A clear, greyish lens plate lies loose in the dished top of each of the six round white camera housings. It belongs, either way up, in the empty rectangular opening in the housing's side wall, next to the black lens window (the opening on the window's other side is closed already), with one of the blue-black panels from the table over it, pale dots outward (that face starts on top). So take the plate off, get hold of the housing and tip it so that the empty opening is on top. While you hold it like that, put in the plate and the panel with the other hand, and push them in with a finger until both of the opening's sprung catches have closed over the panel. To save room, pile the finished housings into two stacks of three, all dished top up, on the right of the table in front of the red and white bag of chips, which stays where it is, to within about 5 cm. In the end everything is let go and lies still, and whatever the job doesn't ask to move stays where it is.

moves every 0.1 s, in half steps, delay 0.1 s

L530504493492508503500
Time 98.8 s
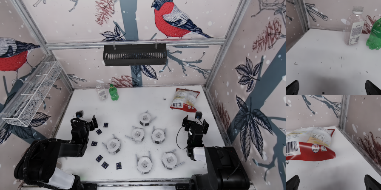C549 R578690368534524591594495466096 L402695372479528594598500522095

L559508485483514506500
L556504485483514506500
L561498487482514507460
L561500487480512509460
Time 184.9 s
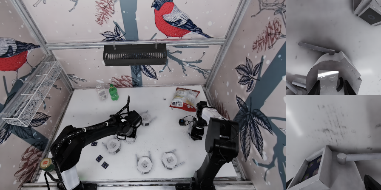C549 R578718354501600498534502594094 L472708350503595530599502485034

L496448484494502497500
L498450487496502496500
L506450494500502492500
L507456496501502490500
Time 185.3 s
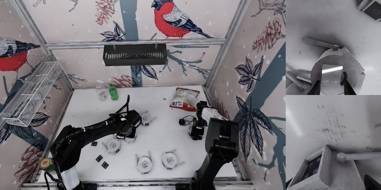C549 R578718354501600498534501594094 L471707348500596527599504485034

L508462497501502490500
L508464497500502492500
L508466497500502492500
L508468500503502491500
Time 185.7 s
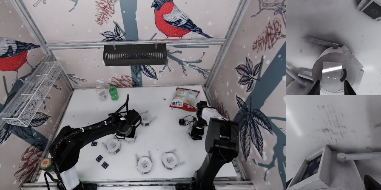C549 R578718354501600498534501594094 L471706348500596527599504485034

L506478503503502494500
L501490501
hold
L499506501
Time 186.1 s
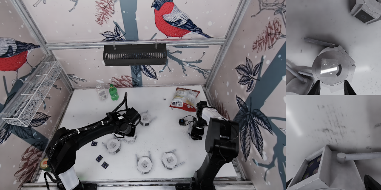C549 R578718354501600498534501594094 L472701348505596528599500485034

L499506501
L500504500
L500506500
L500504500
L500504500
L500504500
L500504500
L500504500
L500504500
L500504500
L500504500
L500504500
L499504501
L499504501
L497512506503506506500
L497520509506512508500
L494522511509516511500
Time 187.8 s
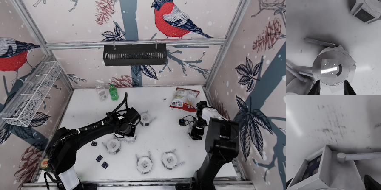C549 R578718354501600498533501594094 L472702348504596528599500483034

L492524511510516513500
L492524511509516514500
L493518510507512510500
L493518507506508508500
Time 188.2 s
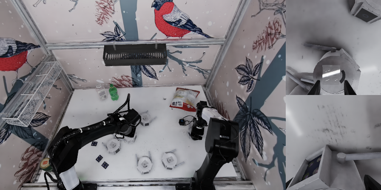C549 R578718354501600498533501594094 L471704350502595531597506476034

L492520503504506507500
L492516500503504506500
L493514499503502506500
L494508500
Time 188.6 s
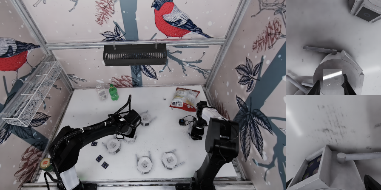C549 R578718354501600498533501594094 L471706351501595532596508473034

L496508499
L496508499
L496508499
L497506497
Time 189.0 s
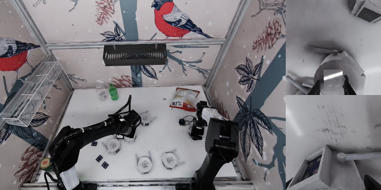C549 R578718354501600498533501594094 L470706351500594533596509473034

L499504499
hold
hold
hold
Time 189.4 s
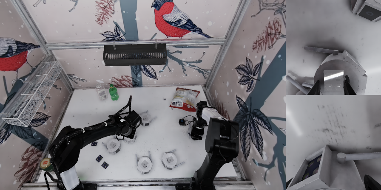C549 R578718354501600498533501594094 L470707351499594533596510473034

hold
L501500499
L504500499
L503506497
L501512499
L500516500
L500516500
L501508501
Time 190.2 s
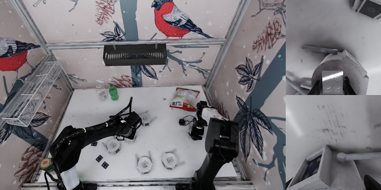C549 R578718354501600498533501594094 L470709350499594533596510473034

L501504501
L500504500
L500504500
L500504500
L500504500
L500504500
L500504500
L500504500
L500504500
L500504500499500499487
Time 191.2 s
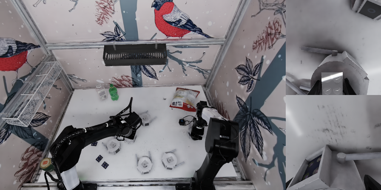C549 R578718354501600498533501594094 L470709351499594534596511473034

L501504499499500499487
L500504497497500500493
L500502497497500500495
L500502497497500500495
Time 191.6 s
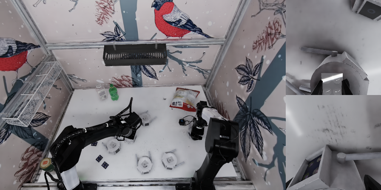C549 R578718354501600498533501594094 L471709351499594534596510473027

L500502497497500500495
L500502497497500500505
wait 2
L501502496
hold
R500476497 L499470496
R500452494 L496438496
R500424497 L490416487497514500500
R501406504 L487398485500530497500
R472424503500488500500 L476398473500538494500
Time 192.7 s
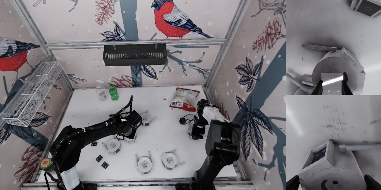C549 R578711354501600499533501594094 L470706349499595530595511470027

R441450495496474501500 L471396469501542493500
R429474486493470501500 L474410472504538493500
R425484488494468500500 L471428463501538496500
R426482495499468501500 L466440458500540497500
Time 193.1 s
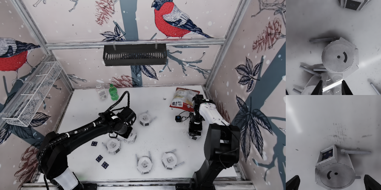C549 R569703354501600499521501598094 L467694346507596528588507454027

R431484499500468500500 L466444458500536497500
R426486501500466500500 L466440458501538496500
R425486502503466500500 L466436458503538494500
R429486503503470500500 L467442459501536496500
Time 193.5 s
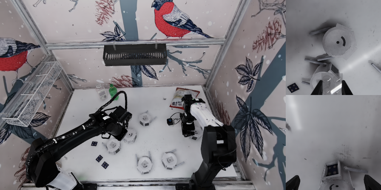C549 R556701353501600498502502600094 L462689340512596524579506439027

R425486505503468500500 L464444456501538496500
R424486506503468500500 L464444454501540496500
R429488506503470500500 L466448452501538496500
R426494503500468500500 L464446451501540496500
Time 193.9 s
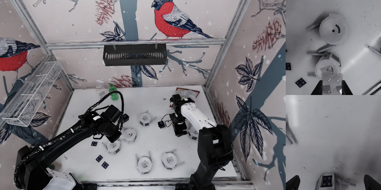C549 R543699352501600500483501599094 L457683335516597520568503427027

R425500502499466499500 L464446448500540494500
R429504503496468499500 L466450452500538494500
R425510505494466497500 L466446449501540493500
R424510503494466497500 L467442448501542493500
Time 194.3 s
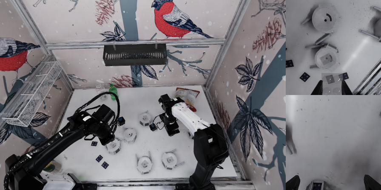C549 R530697352500600501465499594094 L452679329520597514555501417027

R428510502496468496500 L471440452503538491500
R425510499497466497500 L474436455504538490500
R424510501496466496500 L476434456507538490500
R429512503496468496500 L476438459507536490500
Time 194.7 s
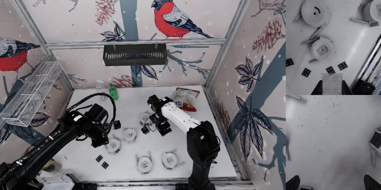C549 R517697351500600501448499585094 L448674324523597508541498409027

R426514503496466496500 L484450468506528491500
R426516501496466496500 L491462475506518491500
R429516501496468496500 L497472483507512493500
R425516499496466496500 L498474487507508493500
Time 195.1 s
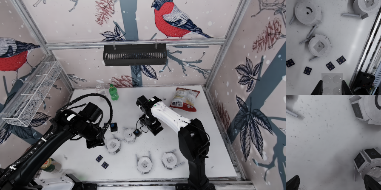C549 R504697351500600501433499574094 L445670321524597504531496405027

R425518499494464494500 L499472490507504493500
R431520499496466493500 L500472492507504493500
R429524498496466493500 L500474494507502493500
R436526496496468493500 L501482496506502494500
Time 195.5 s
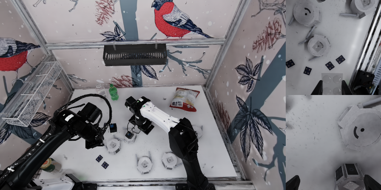C549 R490697351499600502421499561094 L445668320526596505528497404027

R442524499496470493500 L500494497
R459524499496476493500
R469528500496480493500
R476530499496482493500
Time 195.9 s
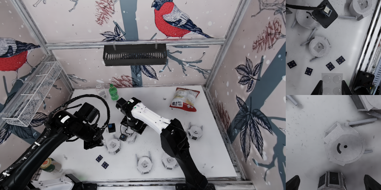C549 R480697350499600502412498548094 L445666319528596506528498404027

R479532502496484493500
R480532500496486493500
R483532500496490493500
R484530502497490494500
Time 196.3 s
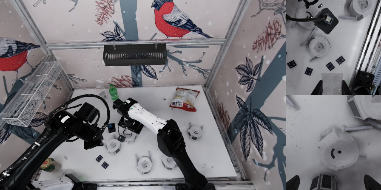C549 R477698350499600501409499542094 L445666319528596506528498404027

R484530502497490494500
R484530502497490494500
R489530503497494494500
R493530501497496494500
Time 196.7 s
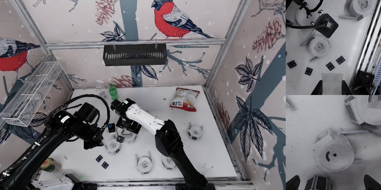C549 R474699350499600502407499538094 L445666319528596506528498404027

R499528501496498493500
R500526503497498494500
R500526503497498494500
R501526501497500494500
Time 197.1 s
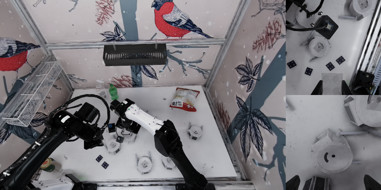C549 R473700350500600501407499536094 L445667320528596506528498404027

R501524501497500494500
R500516503
R500504503
R500496503
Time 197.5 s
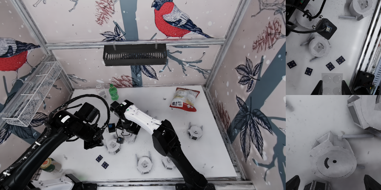C549 R473704350502600499407502536094 L445667320528596506528498404027

R500494500
R501496499
R500496500
R500496500
R500496500
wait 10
R496520499
R494540497501502501500
R493542496
R493542499
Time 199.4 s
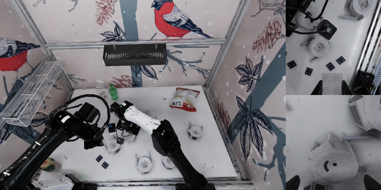C549 R474707349504600499407504535094 L445667320528596506528498404027

R490532507504502507500
R494534506503502506500
R496522507503502506500
R494514509503502506500
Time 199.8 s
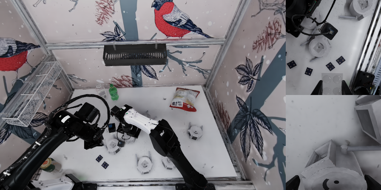C549 R473713348504600498406504535094 L445667320528596506528498404027

R496514507503502506500
R500518503
R501522501
R500514503
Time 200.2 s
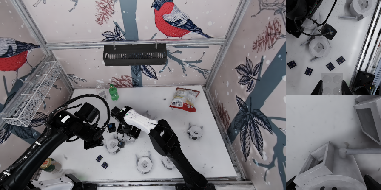C549 R473715349503600499406503535094 L445667320528596506528498404027

R499512504
R501514501
R501510501
R503506503
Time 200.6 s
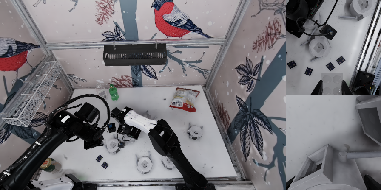C549 R473717349503600499406503535094 L445667320528596506528498404027

R500502503
hold
hold
hold
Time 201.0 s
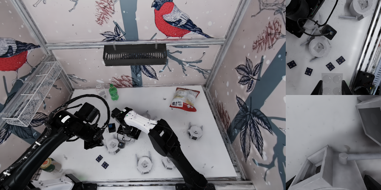C549 R473718349503600500406502535094 L445667320528596506528498404027

hold
R500494503
R497492503
R499492501
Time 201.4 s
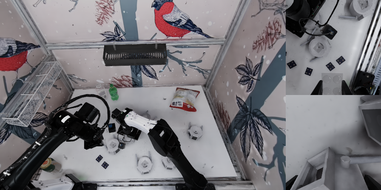C549 R473719349502600500406502535094 L445667320528596506528498404027

R499496499
hold
hold
hold
